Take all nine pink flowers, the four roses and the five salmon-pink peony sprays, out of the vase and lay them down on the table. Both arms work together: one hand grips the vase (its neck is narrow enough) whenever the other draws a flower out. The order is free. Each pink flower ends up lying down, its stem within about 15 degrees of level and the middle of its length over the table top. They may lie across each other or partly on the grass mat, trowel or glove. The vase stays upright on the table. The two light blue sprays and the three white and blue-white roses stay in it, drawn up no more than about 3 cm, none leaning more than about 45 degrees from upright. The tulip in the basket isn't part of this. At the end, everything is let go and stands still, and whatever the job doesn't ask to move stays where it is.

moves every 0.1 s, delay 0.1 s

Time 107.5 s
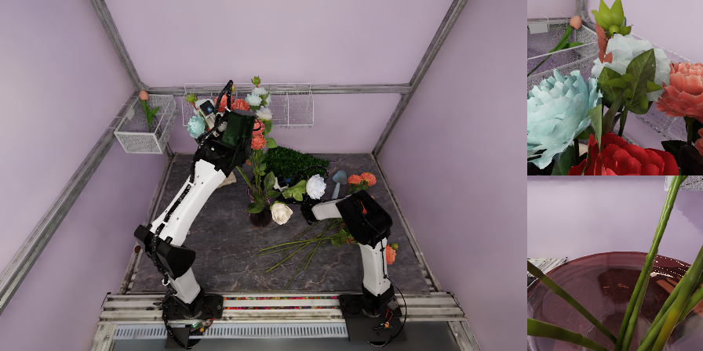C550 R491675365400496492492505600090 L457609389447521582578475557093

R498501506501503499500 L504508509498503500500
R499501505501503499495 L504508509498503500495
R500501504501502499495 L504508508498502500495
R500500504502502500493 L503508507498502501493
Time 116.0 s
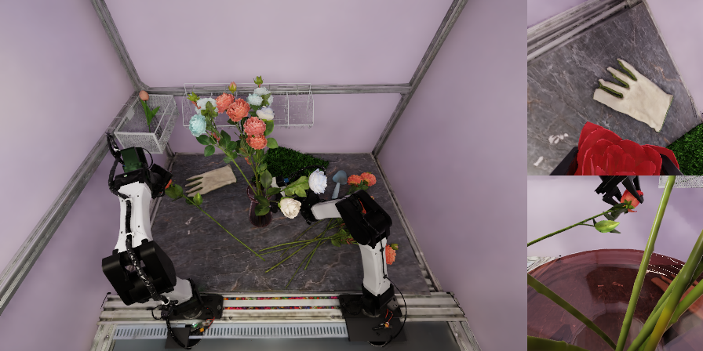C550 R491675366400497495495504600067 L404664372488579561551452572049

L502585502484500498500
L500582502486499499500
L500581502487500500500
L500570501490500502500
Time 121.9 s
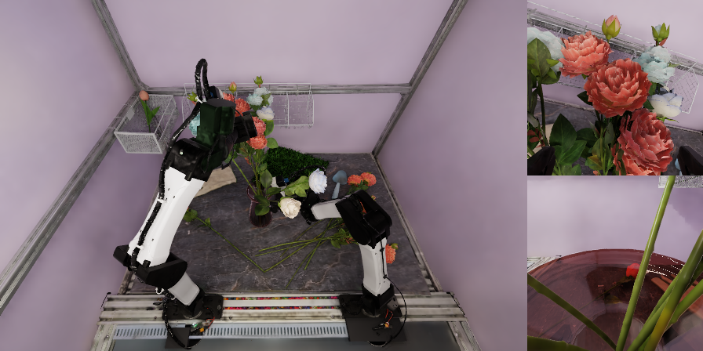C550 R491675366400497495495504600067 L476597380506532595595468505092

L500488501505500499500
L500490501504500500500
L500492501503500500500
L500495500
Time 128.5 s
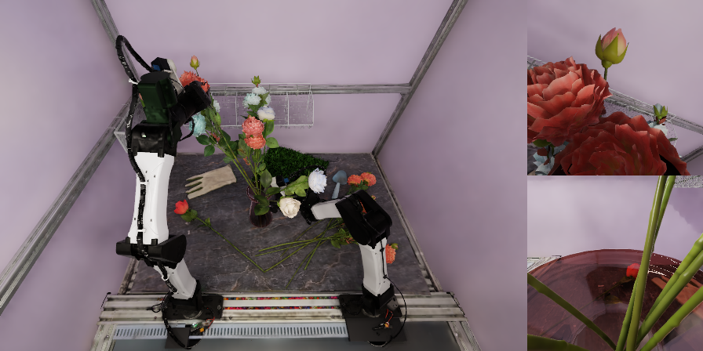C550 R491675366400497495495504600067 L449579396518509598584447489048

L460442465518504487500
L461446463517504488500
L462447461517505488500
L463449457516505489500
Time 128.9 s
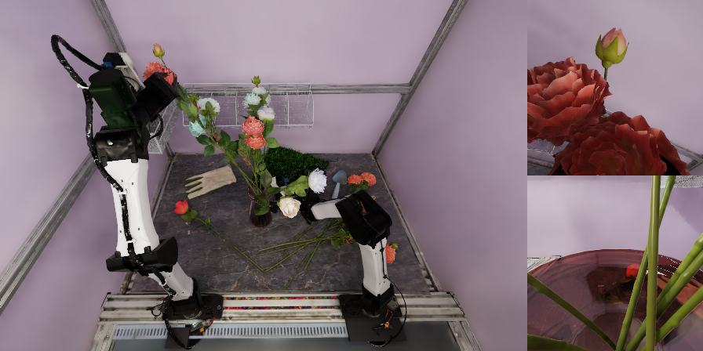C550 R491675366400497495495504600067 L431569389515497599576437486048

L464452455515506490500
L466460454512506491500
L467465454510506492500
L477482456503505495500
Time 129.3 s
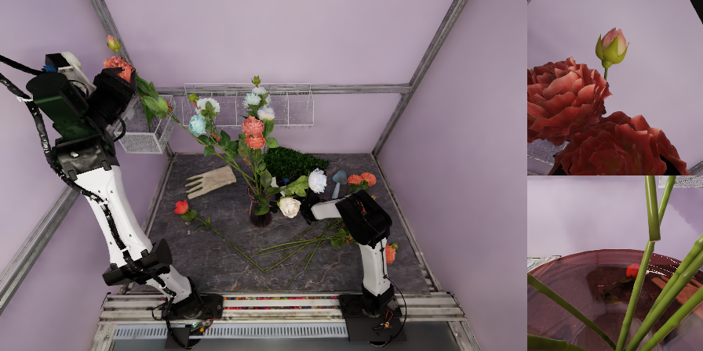C550 R491675366400497495495504600067 L413561378511488599568428484048

L487497459497505498500
L502504468495505500500
L510508475494505501500
L513504485497505502500
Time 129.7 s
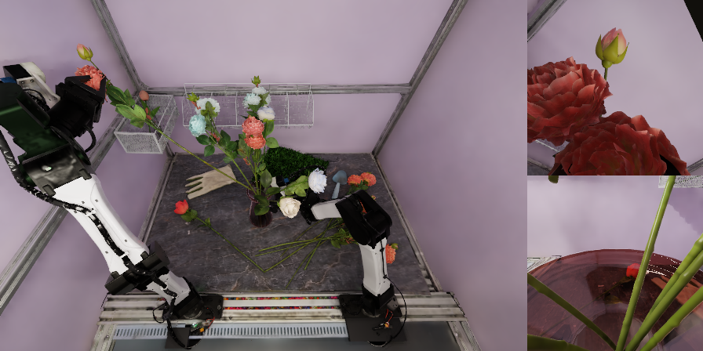C550 R491675366400497495495504600067 L404562367510492599563423487048

L510500490500503503500
L507496494502502504500
L505493495503501504500
L505490494504501505500
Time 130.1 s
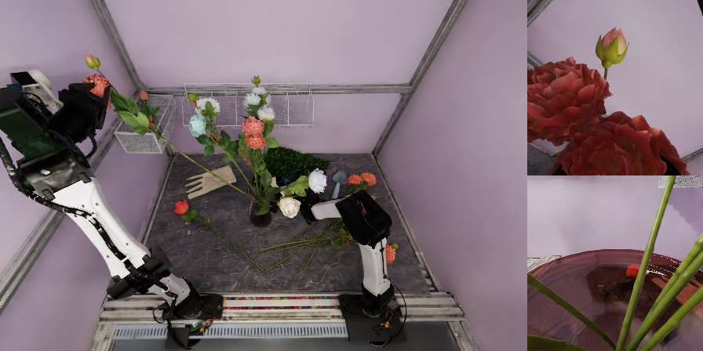C550 R491675366400497495495504600067 L406565366513496599560421489048

L505489494504500505500
L504489494504500505500
L504490495504500505500
L504491495503500504500
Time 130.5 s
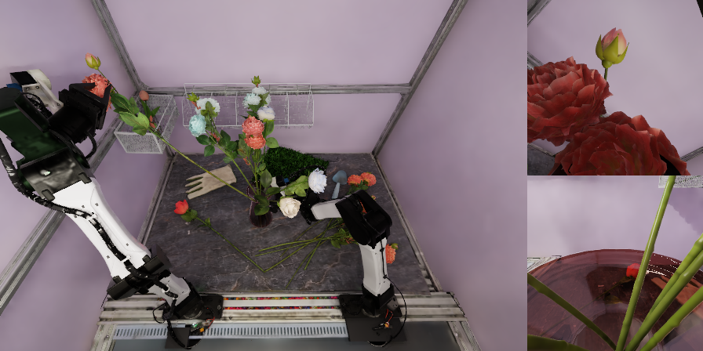C550 R491675366400497495495504600067 L406564365514495599562422488048

L503492497502500503500
L501495498
hold
L495506505
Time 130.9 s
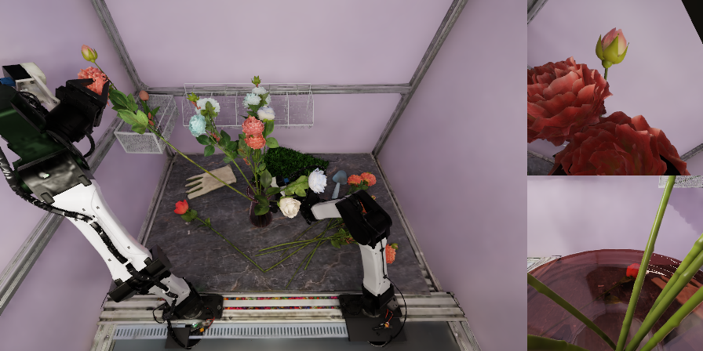C550 R491675366400497495495504600067 L408560363514492599566426484048

L495508506498500497500
L495507506498500497500
L495507505498500497500
L498503503
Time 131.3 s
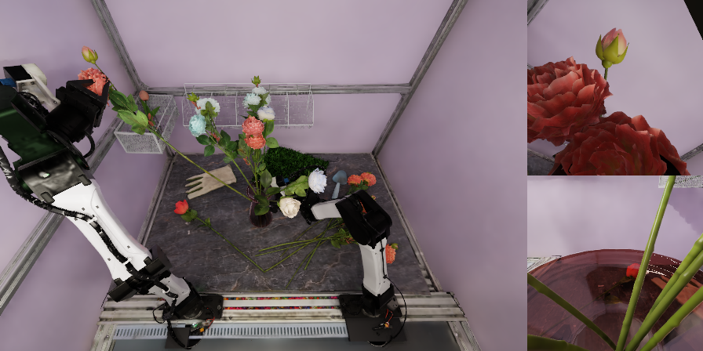C550 R491675366400497495495504600067 L408561364514493599565426485048

L499502502
L499502501
L499502501
hold
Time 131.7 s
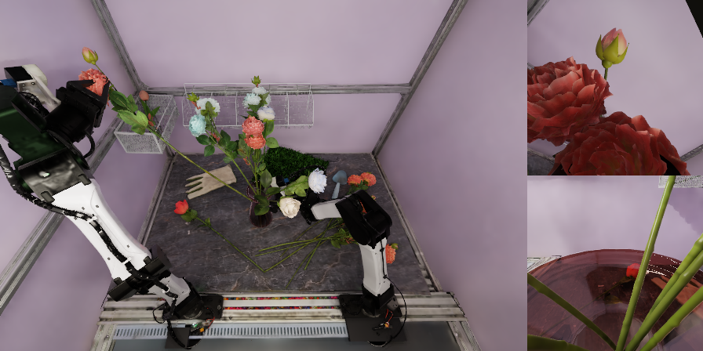C550 R491675366400497495495504600067 L407562364514493599564425485048

hold
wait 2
L501508499497499501500
L501516498494498501500
L502534496488495501500
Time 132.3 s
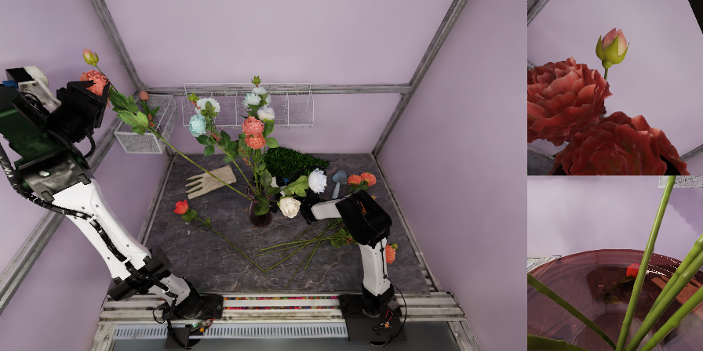C550 R491675366400497495495504600067 L407563364514494599563424487048

L504546492483493502500
L505563488477489502500
L506573486473487502500
L505584487468485501500
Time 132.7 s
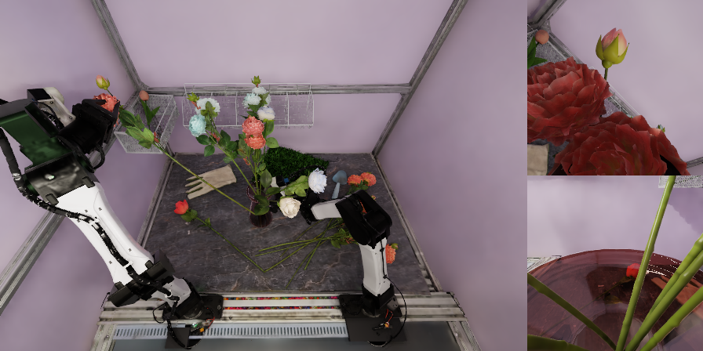C550 R491675366400497495495504600067 L406578364507512599562421505048

L501589488466483501500
L497591488464482501500
L494593487463481501500
L493590485463481502500
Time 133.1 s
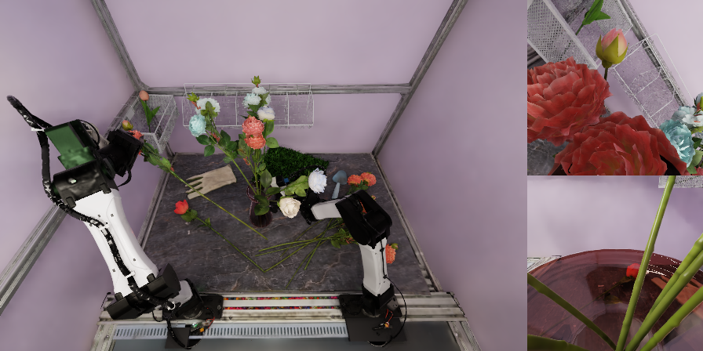C550 R491675366400497495495504600067 L408606362495545589556427539048

L493588484464482502500
L493585482464482502500
L493583481464482503500
L494585481463483503500
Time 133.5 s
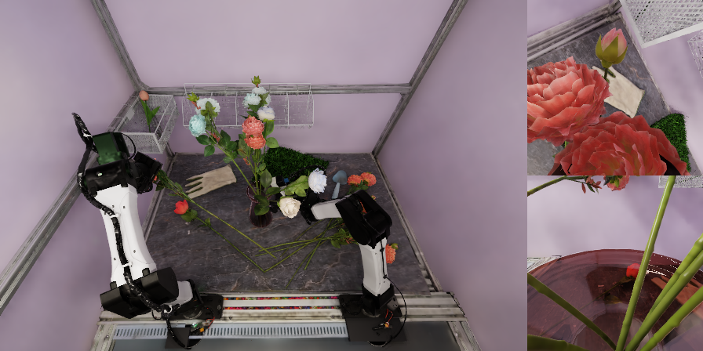C550 R491675366400497495495504600067 L409635360485574566548447570048

L494588482462483503500
L494588480461484503500
L494586479461485504500
L495583477461487505500
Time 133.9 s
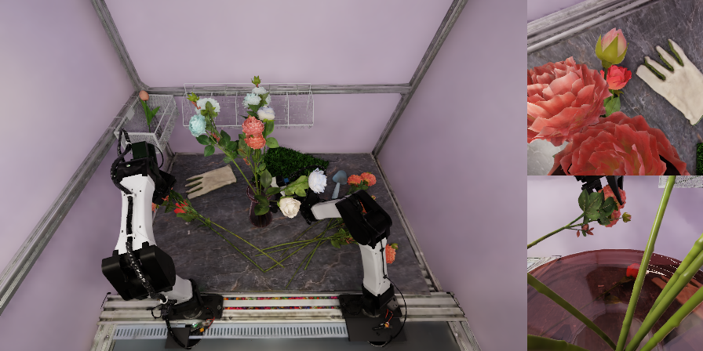C550 R491675366400497495495504600067 L408663357479593531537478590048

L496582476462488506500
L496576476465490507500
L495570478468491508500
L495555481475493508500
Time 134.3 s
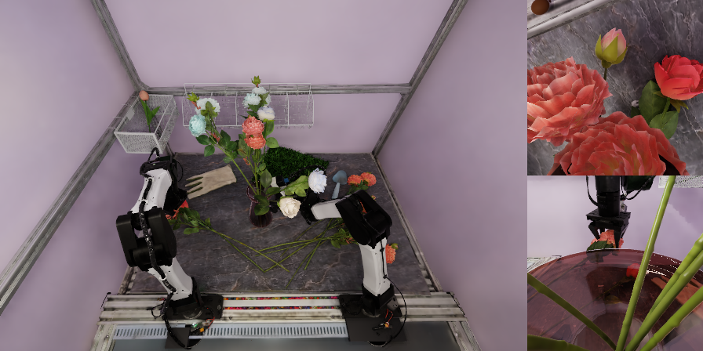C550 R491675366400497495495504600067 L408691353476597493528513595048

L495543484480495508500
L496526486486497507500
L497515488489499506500
L498507487490500505500
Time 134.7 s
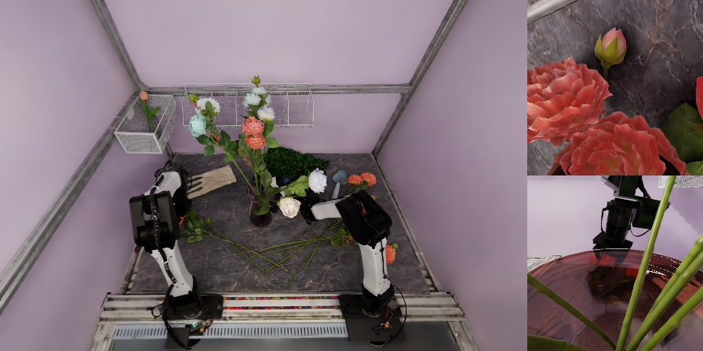C550 R491675366400497495495504600067 L407706352472593477521529593048

L499506486491500503500
L500505486491500502540
L500504486491500502540
L500503486491500502525
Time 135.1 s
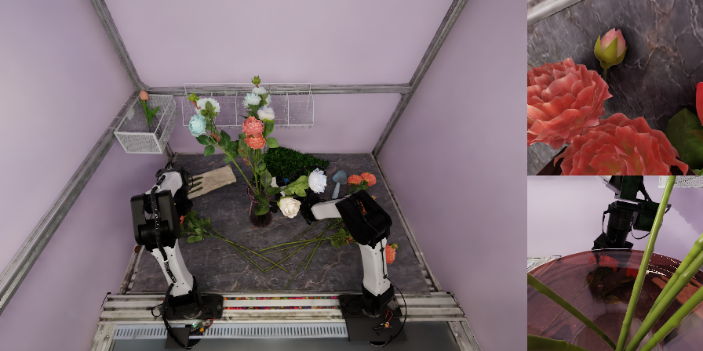C550 R491675366400497495495504600067 L407707352471593477520530593074

L500501485491501502500
L500500485491501502500
L501500486491501501500
L501499488493501501500
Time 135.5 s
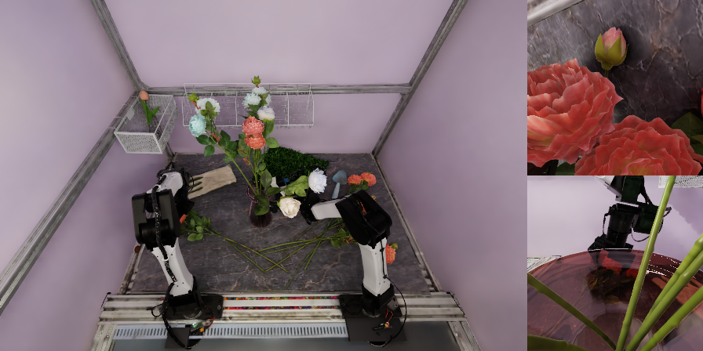C550 R491675366400497495495504600067 L407708351470592474520532592087

L501498491495500500500
L500497495
L500498497
hold
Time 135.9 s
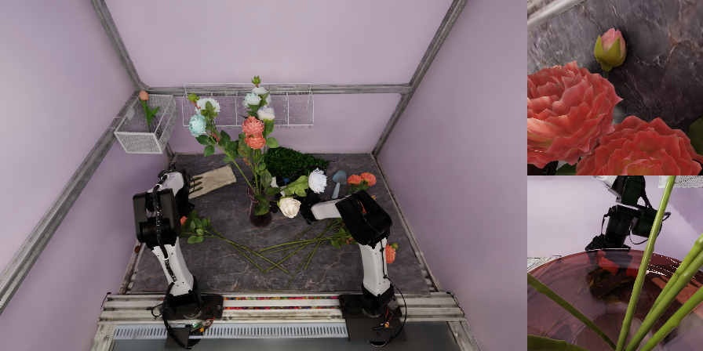C550 R491675366400497495495504600067 L407708348470590469520538590087

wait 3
L500499502
L500500502
L500500502
L500500502
L500499502
L501500502
L502493504
L504487505
L506474509
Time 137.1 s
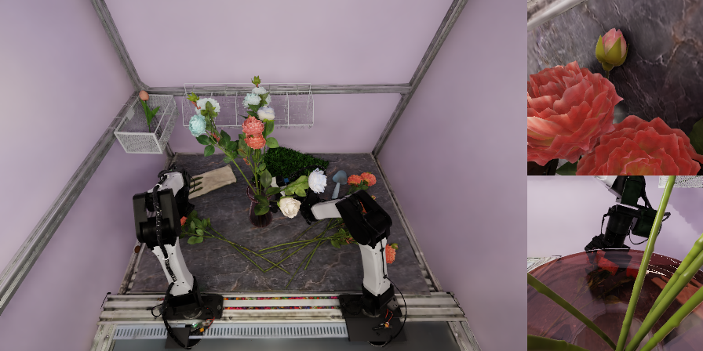C550 R491675366400497495495504600067 L407707348470590469520538590087

L508463510
L512452510501501500500
L516446506501503500500
L524453502508511501500
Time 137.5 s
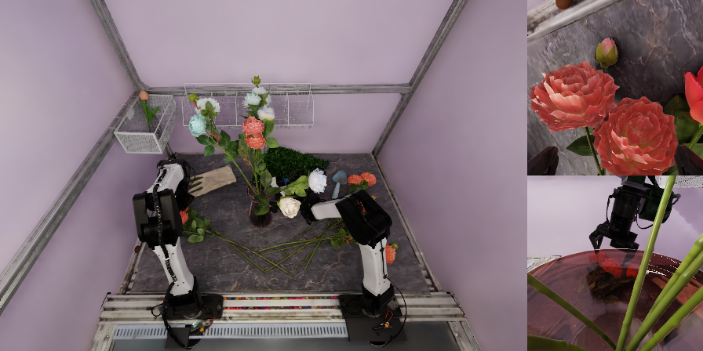C550 R491675366400497495495504600067 L408696354468591473521534592087

L529460500515518502500
L533460501523524503500
L532458509528527505500
L530460517531529506500
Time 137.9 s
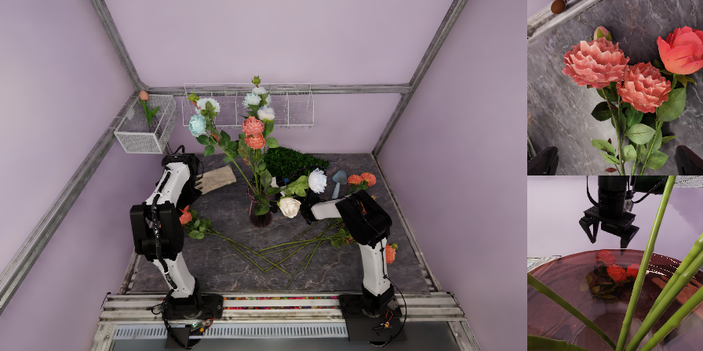C550 R491675366400497495495504600067 L419684353464593492536522591087

L529464521532529507500
L529465523532529507500
L530462524533529507500
L532458526535529507500
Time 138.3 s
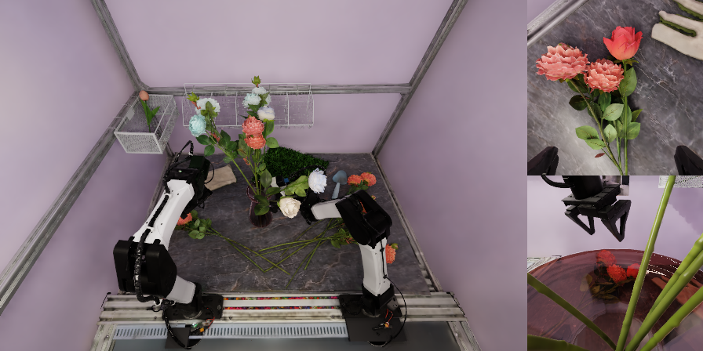C550 R491675366400497495495504600067 L429674355463589528561500579087

L534456526536529507500
L536453526536528507500
L537450526537528506500
L539447525538528506500
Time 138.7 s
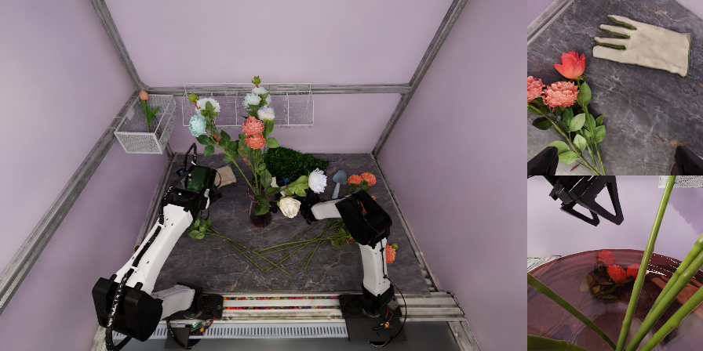C550 R491675366400497495495504600067 L440664358473573562582484555087

L540445523539528506500
L544442522540528506500
L546438521540529505500
L550436519541530505500
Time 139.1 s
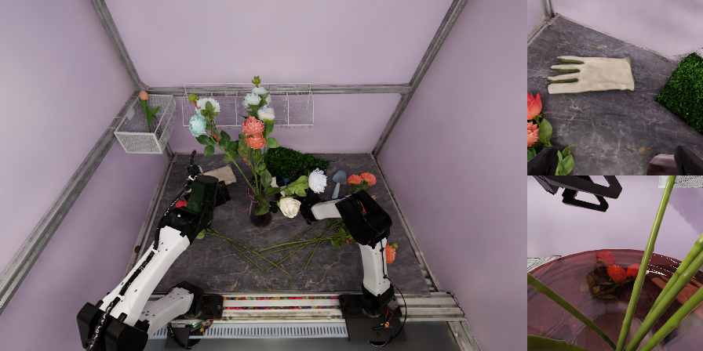C550 R491675366400497495495504600067 L452655361489550586594478525087

L551433516542530505505
L554431512543531504505
L555428509544531504500
L552429507544529503500
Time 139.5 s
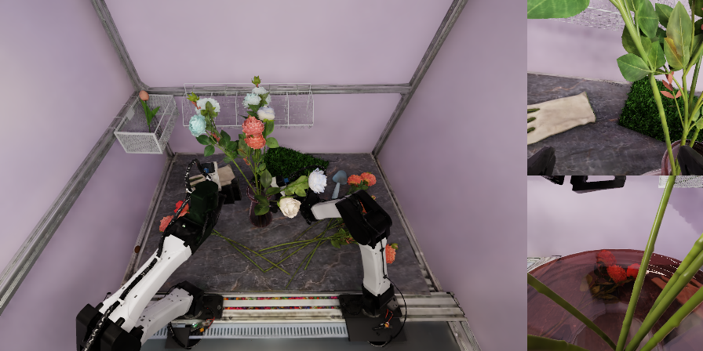C550 R491675366400497495495504600067 L465645366512524596598481492092

L550432506542527503500
L540443503535522502500
L531450498530518501500
L520457493524513500500
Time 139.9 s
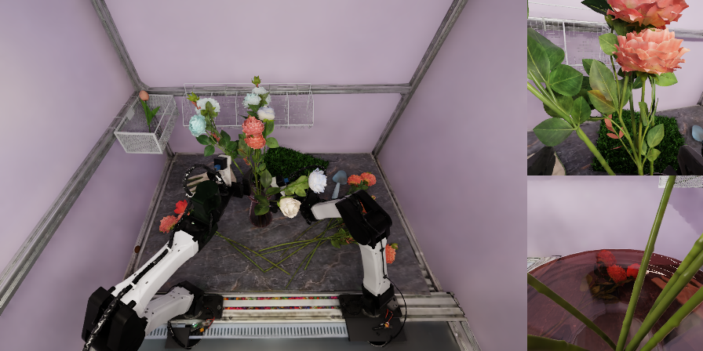C550 R491675366400497495495504600067 L477635370533500594594490467092

L512465492519509499500
L508473492514506499500
L506478493511504499500
L505482494510504499500
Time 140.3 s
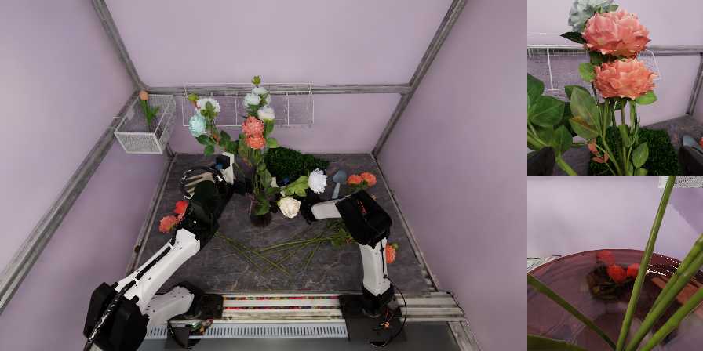C550 R491675366400497495495504600067 L480630370539491592592494460092

L504482494509503499500
L503484495509503498500
L502486496507502498500
L501489497505501498500
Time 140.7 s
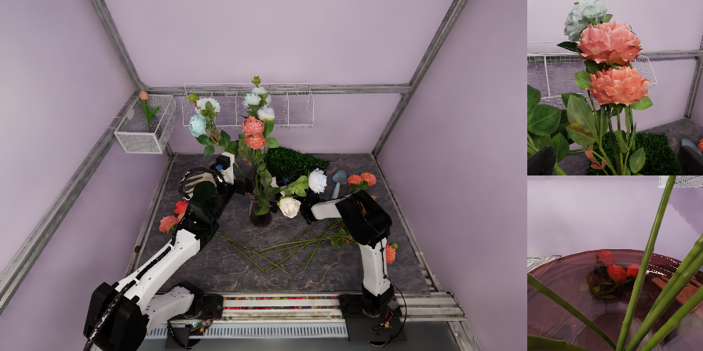C550 R491675366400497495495504600067 L481627369541486590591496458092

L500492498503501499500
L500496499
hold
hold
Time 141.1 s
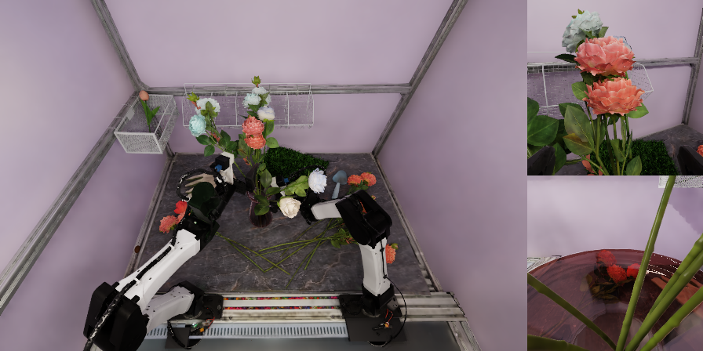C550 R491675366400497495495504600067 L482625368542482589590497456092

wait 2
L503499510498495500500
L507498519497491500500
L513495536496487501500
L514493548496484501500
L511492552497486501500
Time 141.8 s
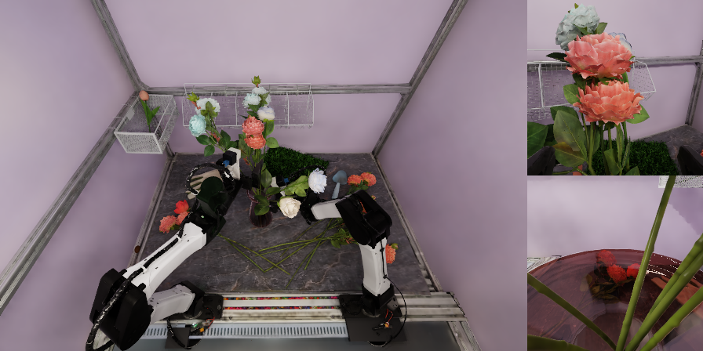C550 R491675366400497495495504600067 L487625374539485591592497461092

L508493550498490500500
L504495541499494500500
L504494533500496500500
L499495524500497500500
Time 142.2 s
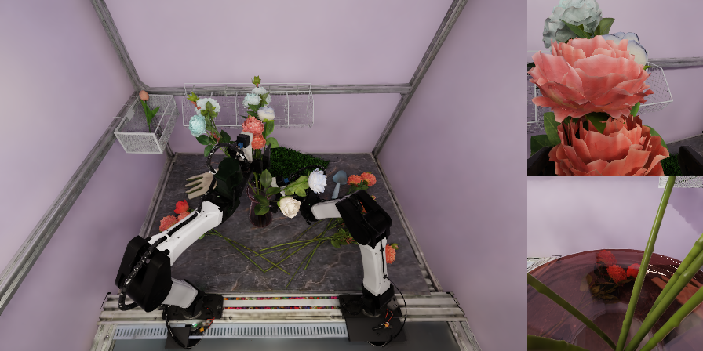C550 R491675366400497495495504600067 L492624389532487594594497467092

L498495518
L497496511
L497497508
L497499507500498500495
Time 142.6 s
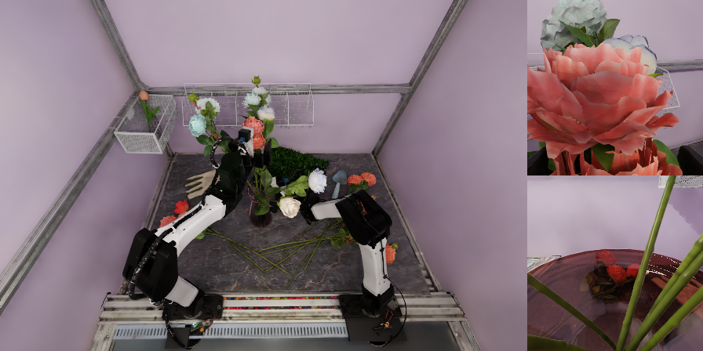C550 R491675366400497495495504600067 L492623393531486594595497468092

L498499506499498500495
L497499506499498500489
L497499505499498500489
L497501504499498500489
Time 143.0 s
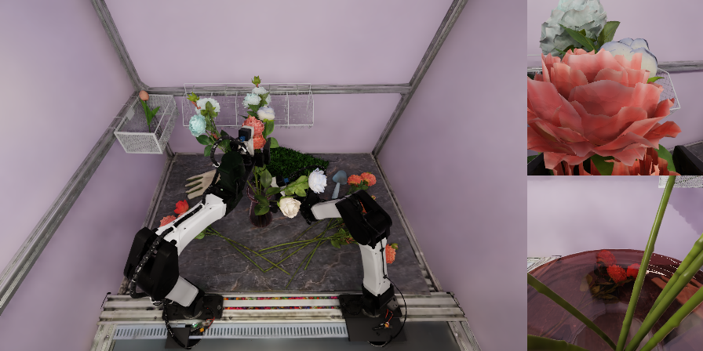C550 R491675366400497495495504600067 L492622394531486594595497469081

L498502503499499500489
L499503502499499500489
L499502500500500500489
L500500500500500500489
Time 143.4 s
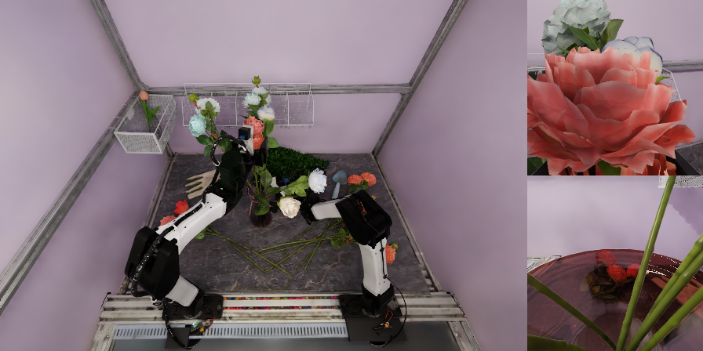C550 R491675366400497495495504600067 L492623394530487595595497469065

L500499499500500500489
L500499499500500500489
L500499499500500500489
L500499499500500500489
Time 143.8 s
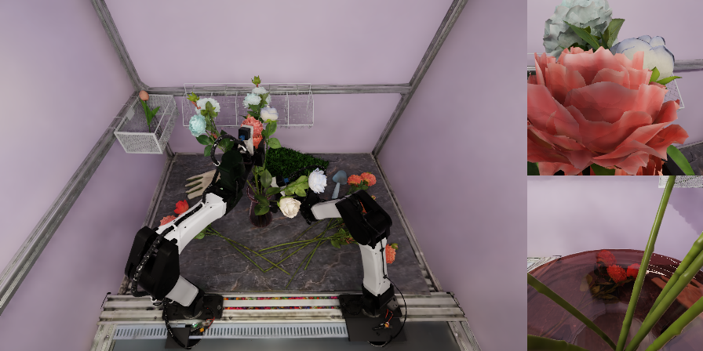C550 R491675366400497495495504600067 L491623394530487595595497470051

L500499499500500500489
L501499499500500500489
L501499499500500500489
L501500499500500500495
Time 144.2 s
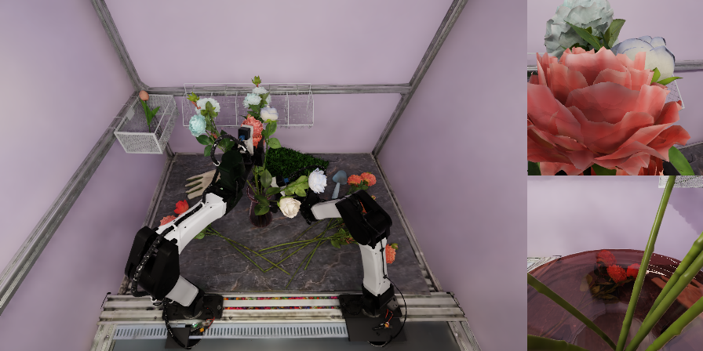C550 R491675366400497495495504600067 L491623394529487595595496470047

L500500499500500501495
L500500499500500501495
L501500499500500501505
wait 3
L493499499501498500500
L487498498501496499500
L477492497502493497500
L466486495503489495500
